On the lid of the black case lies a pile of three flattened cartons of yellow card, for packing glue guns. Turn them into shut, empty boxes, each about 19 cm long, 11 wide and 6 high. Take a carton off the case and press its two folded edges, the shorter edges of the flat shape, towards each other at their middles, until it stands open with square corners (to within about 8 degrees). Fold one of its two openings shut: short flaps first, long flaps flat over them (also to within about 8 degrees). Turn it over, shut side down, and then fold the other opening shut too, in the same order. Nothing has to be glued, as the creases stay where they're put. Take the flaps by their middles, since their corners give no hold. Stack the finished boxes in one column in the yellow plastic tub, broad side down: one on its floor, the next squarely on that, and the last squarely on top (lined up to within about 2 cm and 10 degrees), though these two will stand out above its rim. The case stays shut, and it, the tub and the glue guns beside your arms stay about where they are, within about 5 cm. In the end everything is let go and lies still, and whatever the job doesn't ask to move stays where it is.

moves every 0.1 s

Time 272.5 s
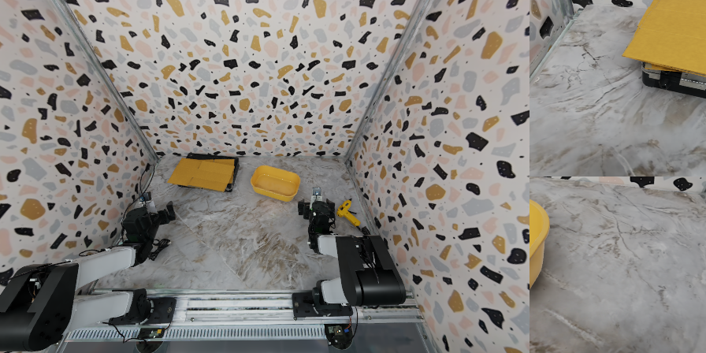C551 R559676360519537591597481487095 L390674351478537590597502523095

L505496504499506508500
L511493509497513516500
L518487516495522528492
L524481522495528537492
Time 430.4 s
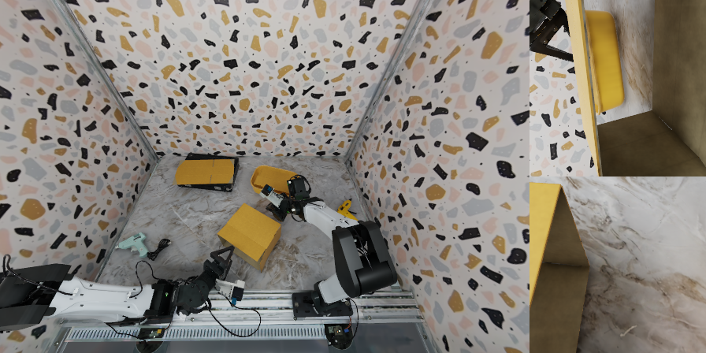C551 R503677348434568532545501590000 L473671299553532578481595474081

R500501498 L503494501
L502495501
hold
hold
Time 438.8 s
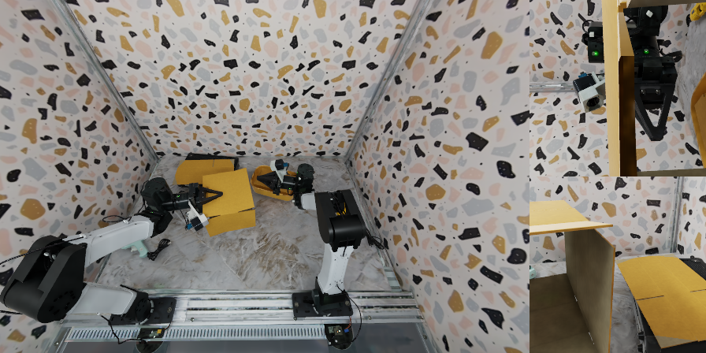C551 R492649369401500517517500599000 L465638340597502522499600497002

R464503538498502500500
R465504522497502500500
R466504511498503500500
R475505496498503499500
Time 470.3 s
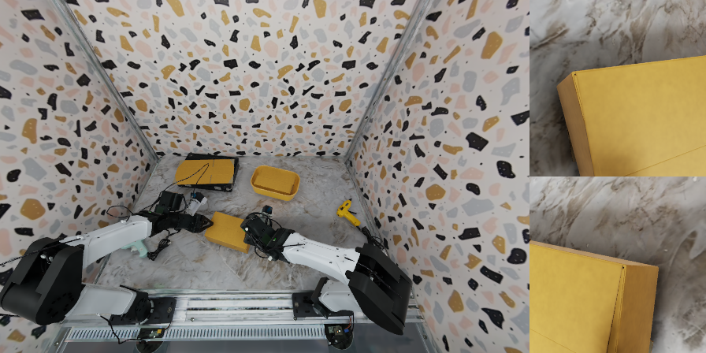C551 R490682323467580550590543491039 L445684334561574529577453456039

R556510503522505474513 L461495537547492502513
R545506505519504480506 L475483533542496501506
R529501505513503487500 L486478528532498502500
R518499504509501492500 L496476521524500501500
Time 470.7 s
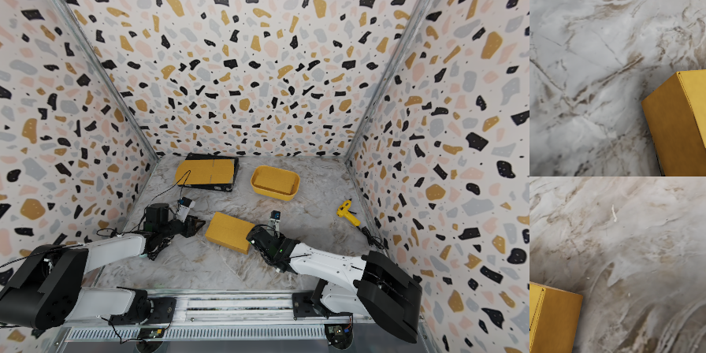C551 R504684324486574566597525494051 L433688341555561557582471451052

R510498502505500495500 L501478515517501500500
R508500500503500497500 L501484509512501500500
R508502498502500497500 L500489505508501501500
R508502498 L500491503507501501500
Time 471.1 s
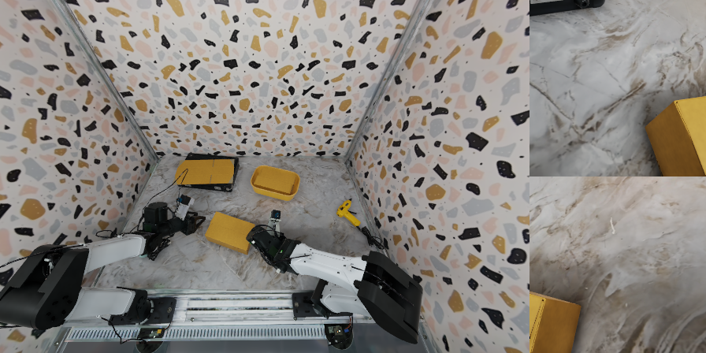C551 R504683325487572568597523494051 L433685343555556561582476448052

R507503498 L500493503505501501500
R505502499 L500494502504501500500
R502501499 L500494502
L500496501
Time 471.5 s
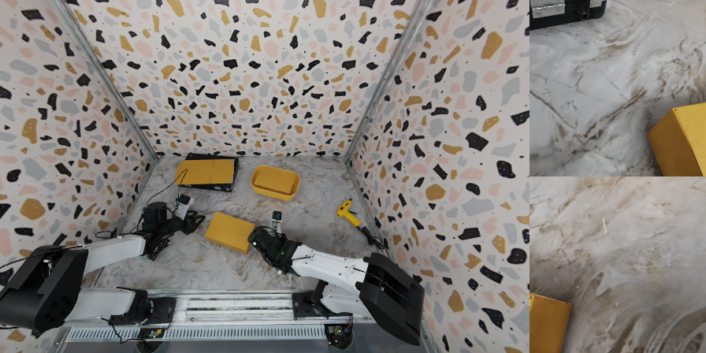C551 R506684324488571569598521495051 L433684344556554563582478447052

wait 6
L501501498
L501501498
hold
hold
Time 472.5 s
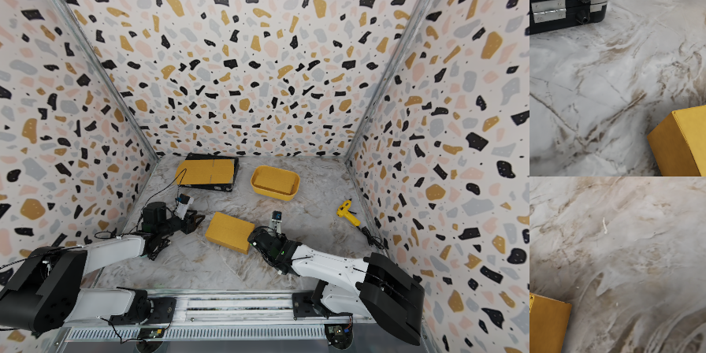C551 R506684324488571569598521495051 L433683344556554563582479446052

R497504499499501500500 L502505499
R494508498499502500500 L504508499499502500500
R489514497499505500500 L508514500499504500500
R486518497499507500500 L512519501499506500500
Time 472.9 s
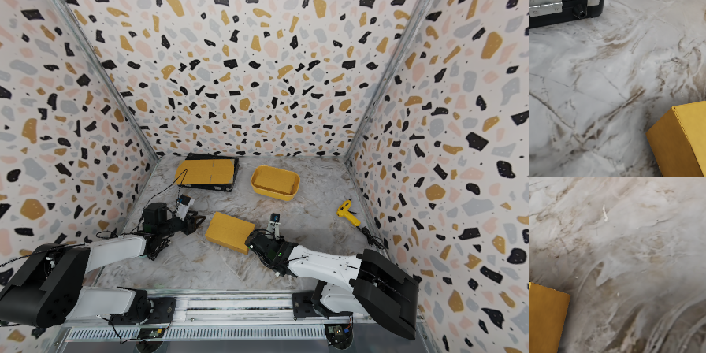C551 R505686323489572568598520495051 L434685344556554562581478446052

R486516500501507502500 L512520500500505500500
R486509505502506504500 L511516500501504500500
R487502509503505505500 L511509500503503500500
R487501510503504504500 L512506501503502500500
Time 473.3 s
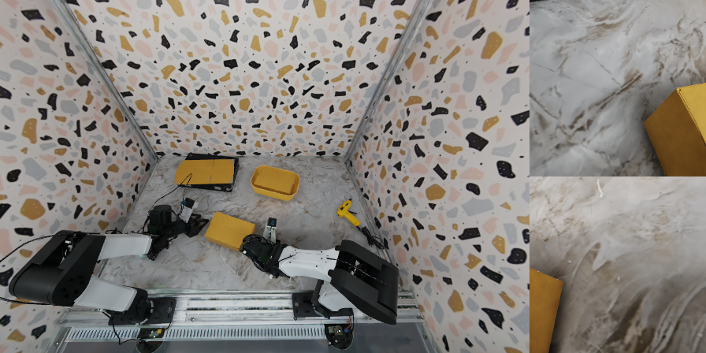C551 R502693321493573567598518490051 L436691343559555559579477443052

R484499510503503503500 L513503500503501500500
R483497510502502503500 L513503499
R483495509502501504500 L511502499501499500500
R484494509502501504500 L509503499500499500500
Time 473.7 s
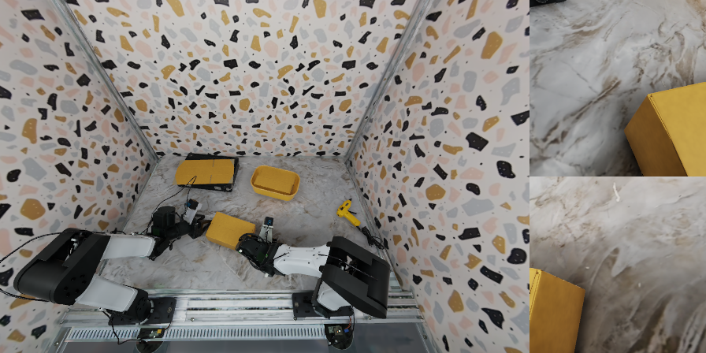C551 R499693323492573568597520490051 L440691342561554559577478440052

R485495507502501504500 L507504498499500500500
R484495507502500504500 L507505497
R485495506502500505500 L507505496498501500500
R485494506501500505500 L507505496
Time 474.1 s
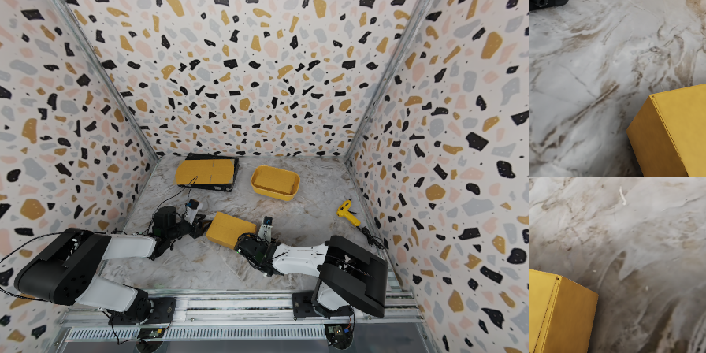C551 R498692323492572569597520490051 L441690342560553560578479441052

R485494506501500505500 L507505496497502499500
R485494506501500505500 L507505496497502499500
R485494506501500505500 L507505496498502499500
R485494506501500506500 L506505496
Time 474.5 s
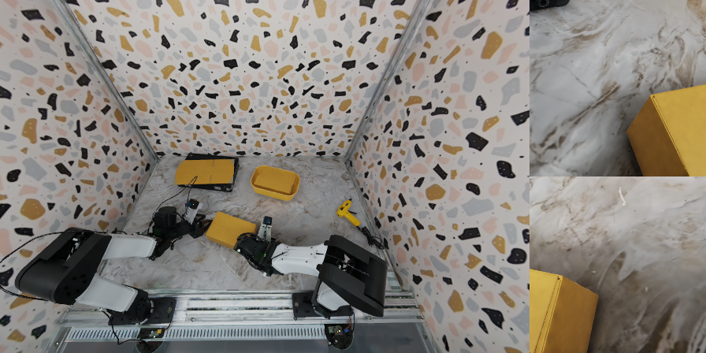C551 R498692324493572569597520489051 L441690343560553560578478441052

R485495506501500506500 L506505495498502500500
R485495505501499506500 L506505494497503500500
R486495504501499506500 L505505493497503500500
R486495504501498506500 L505505493497503500500
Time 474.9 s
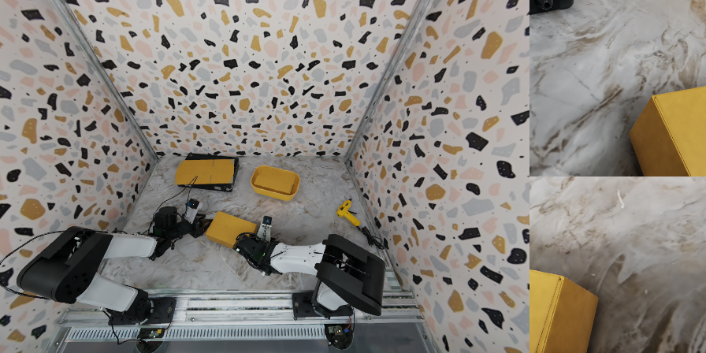C551 R498692324494572569597519488051 L441690343559552561579479442052

R486495504501499507500 L506505493497503500500
R486495504501499507500 L506505493497503500500
R486495504501498506500 L505505493497503500500
R486495504501498506500 L505505493497504500500
R486495504501498506500 L505505493497504500500
R486495504501498506500 L505505492497504500500
R486495504501498506500 L505505492497504499500
R488490505501498506500 L507500494497504499500
R491485507501498506500 L509496496497504499500
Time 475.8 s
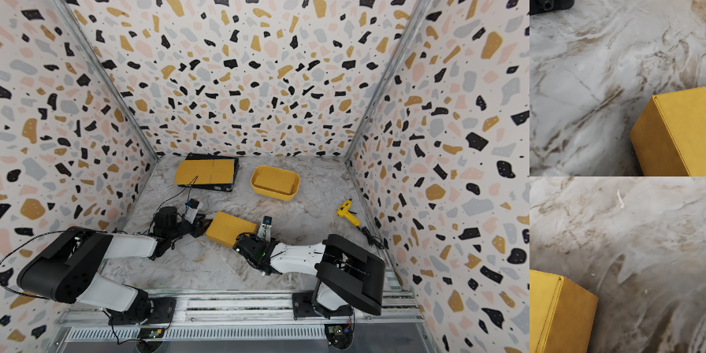C551 R498692324494572569597519488051 L441690343559553561579479442052

R497480511501498507500 L515490500497504499500
R502475515501498507500 L521485505497504500500
R508475521502497507500 L527484510498503499500
R510479523503495507500 L530486515
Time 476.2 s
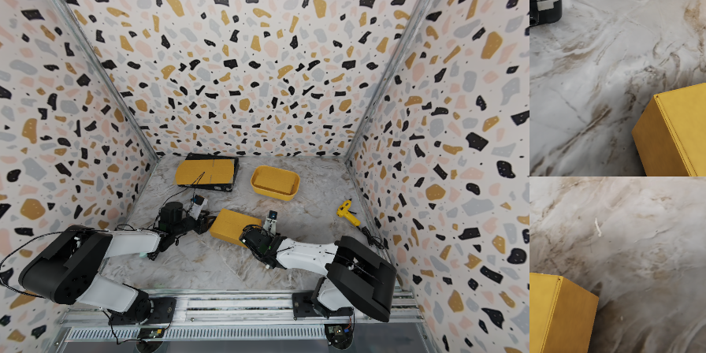C551 R503689328497573569597519485051 L445688346559554560578479442052

R511485524503493506500 L531491517
R511490523503492506500 L532497518
R510491523503491507500 L531497520
R508490524504490508500 L531494522
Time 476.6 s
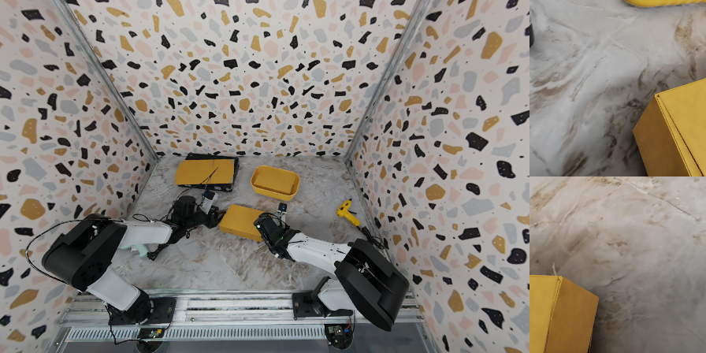C551 R514688336499573568597517483051 L456688352560556558578478441052

R508490525504489508500 L531492523501499498500
R508490525504489507500 L531491523
R508490524504489507500 L531491523
R507491523504488507500 L532491524
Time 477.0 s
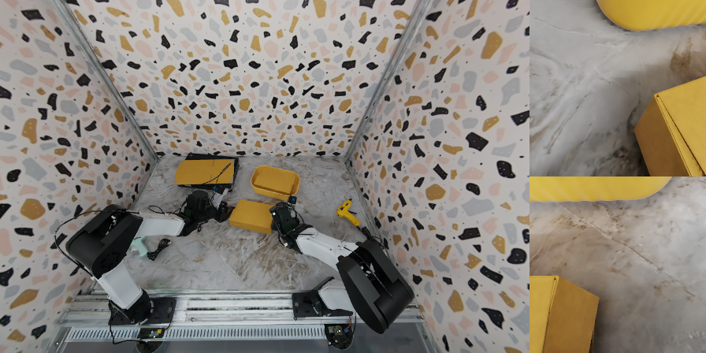C551 R522688343499573568597518482051 L464689358559556558578477442052

R506493522504488507500 L531490525
R505495521503488506500 L530490525
R499497517503487505500 L524491521
R495497513502487505500 L520491518
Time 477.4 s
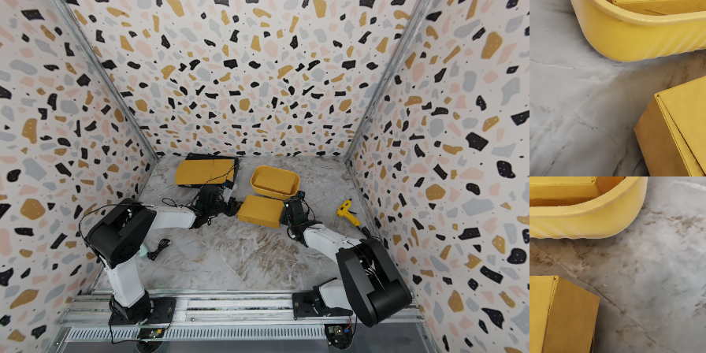C551 R532688350498573568597519483051 L473689365560556557578477441052

R487494509503488506500 L512490513
R483492507503489506500 L507490510503499498500
R481492505503490506500 L505489507503499498500
R481492504503490506500 L505489506503500498500
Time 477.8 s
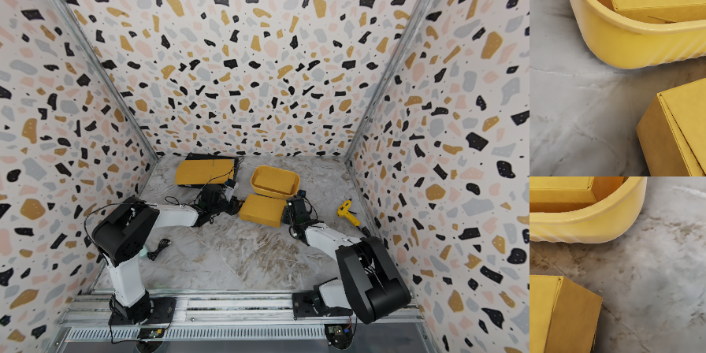C551 R533688351497573568597519485051 L474689366559556558578477442052

R482493504503491506500 L505489506503500498500
R482493504503491506500 L506489506503500498500
R483493504502492506500 L506489505503501498500
R484494503502493506500 L506491503502501498500
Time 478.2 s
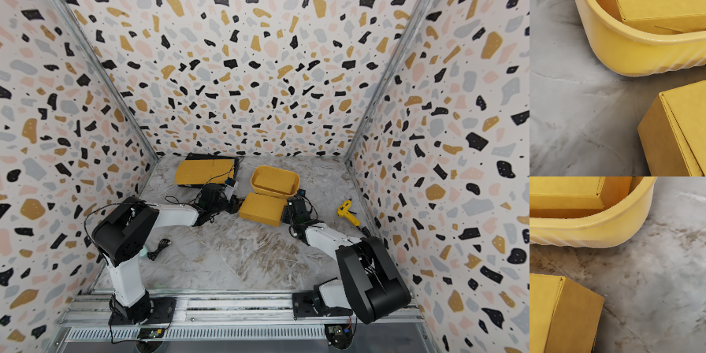C551 R532687351495572569597519487051 L474689368558556560580478444052

R485495501501493506500 L506493501501502498500
R485496501501493505500 L506495499501503498500
R487496501501494505500 L506496497500503498500
R488496501501495504500 L507497496500504498500
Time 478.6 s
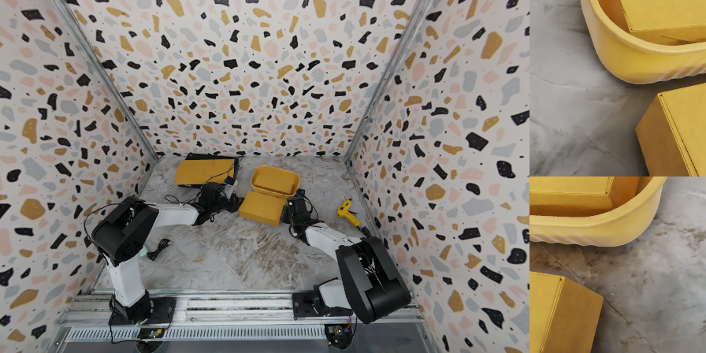C551 R531687352493572569597520489051 L473688369557555561580479445052

R489496501501496504500 L507497495500504498500
R489496501501496504500 L507497495500504498500
R489496501501496504500 L507497495500504498500
R489496501501496504500 L507497495500504498500
R489496501501496504500 L507497495500504498500
R489496501501496504500 L507497495500504498500
R489496501501496504500 L507497495500504498500
R489496501501496504500 L508497495500504498500
R489496501501496504500 L508497495500504498500
R489496501501496504500 L508497495500504498500
R489491502501496504500 L508492496500504498500
R490486502501496504500 L508487496500504498500
R490474503501496504500 L508475497500504498500
R491464503501496504500 L509465496500504498500
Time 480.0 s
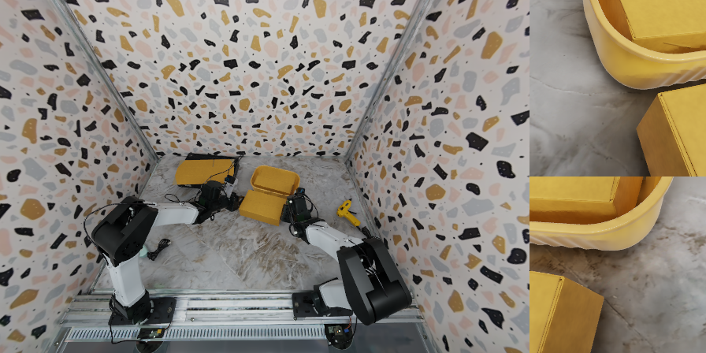C551 R531684352493572569597520489051 L474686370556556561581479445052

R491457504501496504500 L509456497500504498500
R492456504501496505500 L509449496500505497500
R493463505499496504500 L511453498500506498500
R494470505497496504500 L514459500499506498500
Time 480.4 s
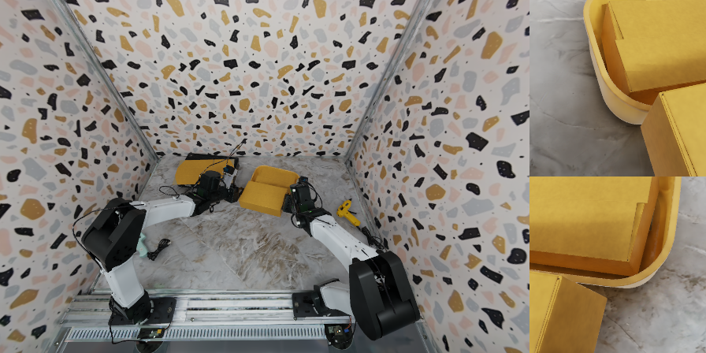C551 R531672356492569572597521490051 L474675374555554563582479446052

R497481510496495504500 L517470505498506499500
R499489515496495504500 L519478510498507499500
R500500520495494504500 L522490516498507499500
R500508523494494503500 L523505519496507500500
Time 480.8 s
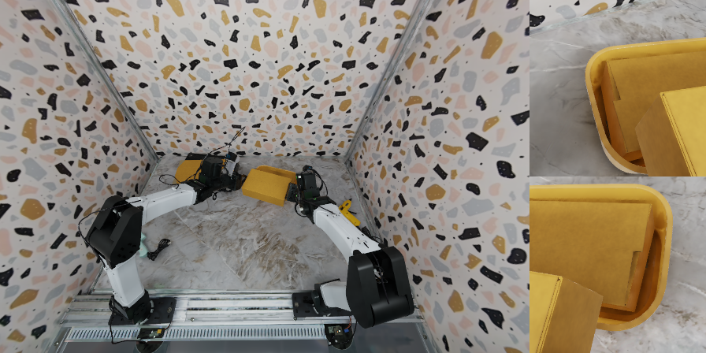C551 R535664365492568573597522489051 L478663383556551566582480446052

R501510524494493503500 L523515519494507501500
R501509525495494503500 L523514519494508501500
R501507526496494503500 L523510520495508500500
R501507527497494503500 L523508520496508500500
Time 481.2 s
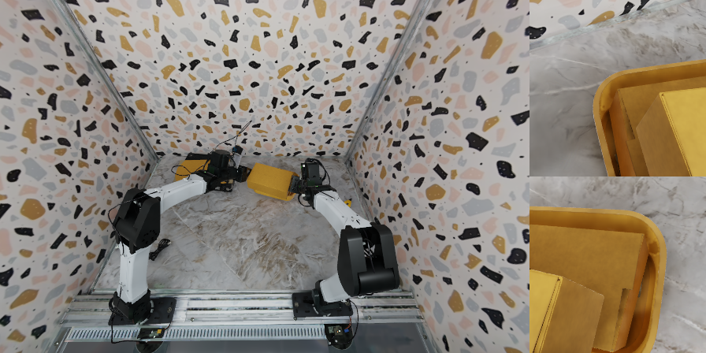C551 R539665375491570571597522491051 L482665395555552565582480446052

R501510527497494503500 L523511519496508500500
R502513527496495502500 L524515518496508500500
R501518525496495502500 L523521516495508500500
R500522523497495502500 L521525513495508501500
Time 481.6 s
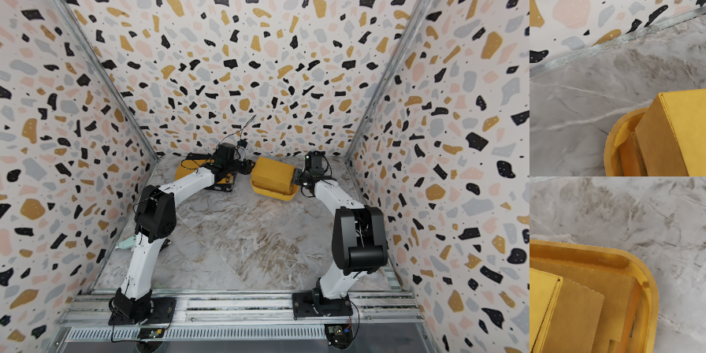C551 R543667386490570570597522492051 L487667407556551565582480446052

R497523515497495502500 L518526506495508501500
R495521511497496502500 L516525500495508501500
R493514505497497502500 L513518493495508500500
R492508502498497502500 L511512490496508500500
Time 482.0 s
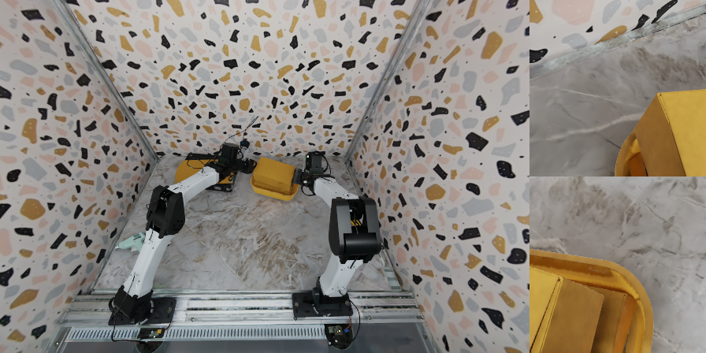C551 R544672390489571569597522493051 L488672411555553564582479446052

R491505499498497502500 L511508488496508500500
R492504498498497502500 L512508487497508500500
R492505498498497502500 L512508487497508500500
R491506497498497502500 L512510487497508500500
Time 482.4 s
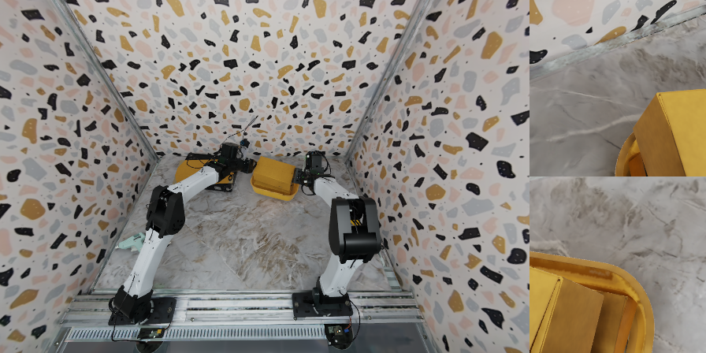C551 R544672390488571570597522493051 L488671411556553564582479446052

R491506497498498502500 L511510487497507500500
R492505497498498502500 L511510488497506500500
R492505497498498502500 L511510488497506500500
R492505497498498502500 L511509488497506500500
R492505497498498502500 L511509489497506500500
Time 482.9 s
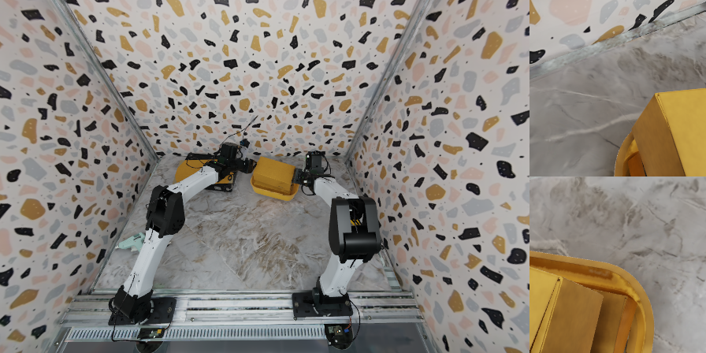C551 R544672390488571569597522493051 L488671411557553563581479445052

R492505497498498502500 L511510488497506500500
R492504497498498502500 L511509489497505500500
R492504497498498502500 L511509489497505500500
R492504497498498502500 L511509489497505500500
R494506498498498502500 L511511488497505500500
R495509498498499502500 L511513487497504500500
R497513499 L511517486497504500500
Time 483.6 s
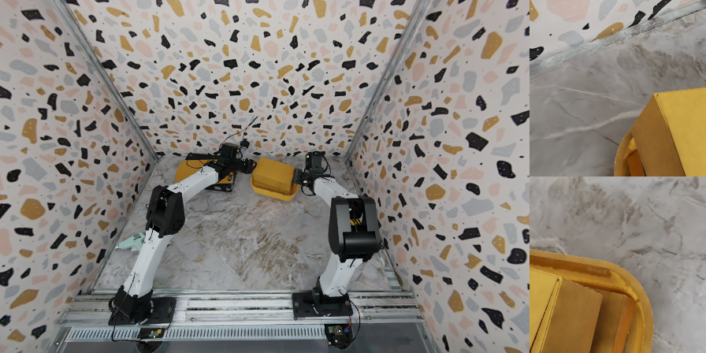C551 R544673390488572569597522493051 L488673411557554562581479445052

R499515500498500502500 L512520485498503500500
R500515500 L512518486498503499500
R500514500500501502500 L512515487499503499500
R499513500 L510517486497502501500
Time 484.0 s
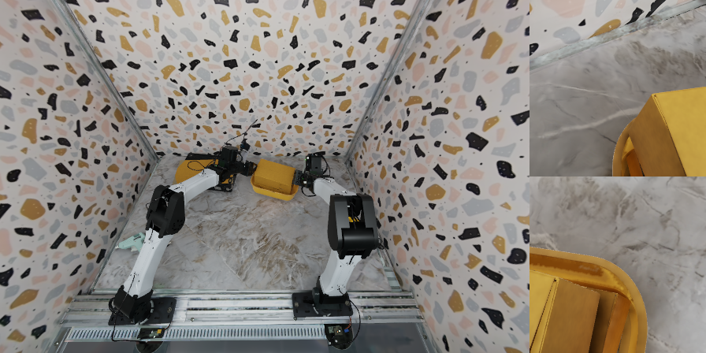C551 R545676391489573568597522492051 L488675410558552563580479444052

R498514499 L509519485496502502500
R498511498 L507519485495501503500
R498510497500501501500 L506520485495501503500
R500510496 L503519486495500503500
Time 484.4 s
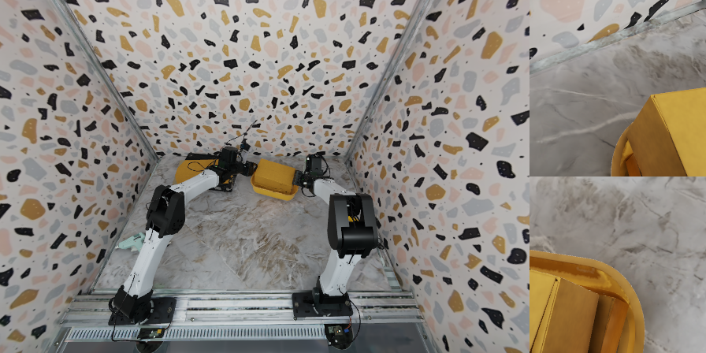C551 R545677392489572569597523492051 L489675411559549564579479443052

R501510496498502500500 L501519487494499504500
R503510495498502500500 L499519488494499504500
R506510494498503500500 L496519490493499505500
R509510492498503500500 L492518491493499505500
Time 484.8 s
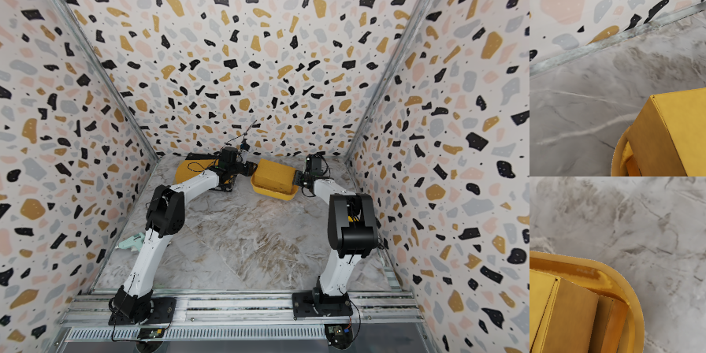C551 R545677392489571569597523493051 L489675411559549564579479443052

R513509491498503500500 L488518492493498505500
R516508490497503500500 L485517493493499505500
R520507488497503499500 L481516495494498505500
R521504487497504498500 L478510498494498505500
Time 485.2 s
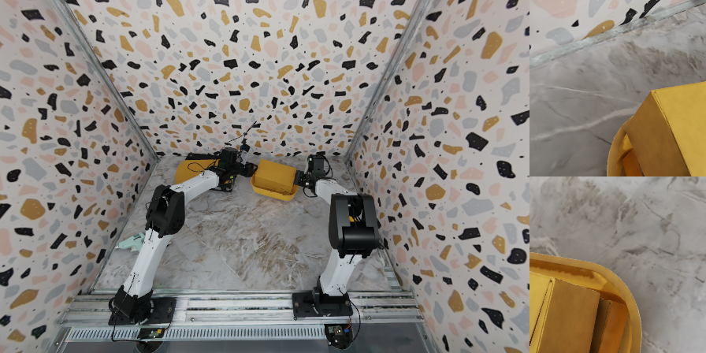C551 R546677392486571569597525494051 L489676410561550562578478442052

R523501486497504497500 L475506500495497505500
R524499486496505496500 L473501502496496505500
R525497485496506496500 L471497505497494505500
R523498485496507496500 L470495508498493505500
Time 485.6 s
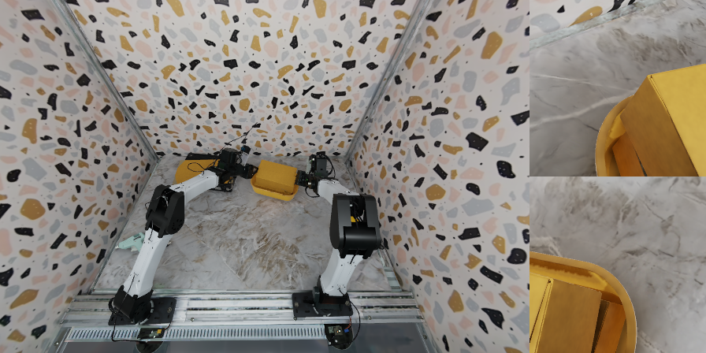C551 R547676392482570570596527497051 L490678408564552557575475439052

R522498486496507495500 L470494509499492505500
R522501486495508495500 L470493511500491505500
R522503486495508495500 L470491512500491505500
R522503486495508495500 L470491512501490505500
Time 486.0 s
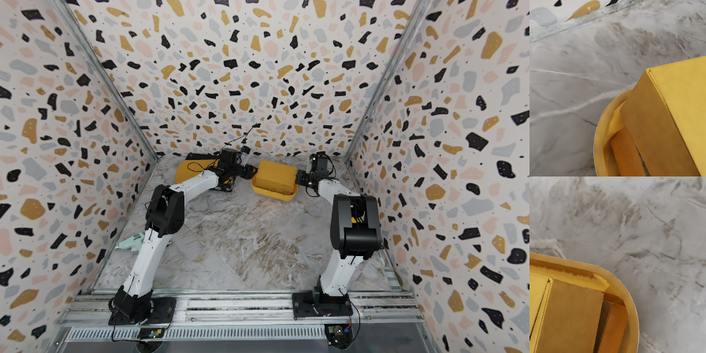C551 R547675392482569570596528498051 L490679407564553555575475438052

R522503486495508495500 L470491512501490505500
R522505486495508495500 L472489514502490504500
R519509487494508495500 L477486515504491503500
R517514489494507495500 L479486517505491502500
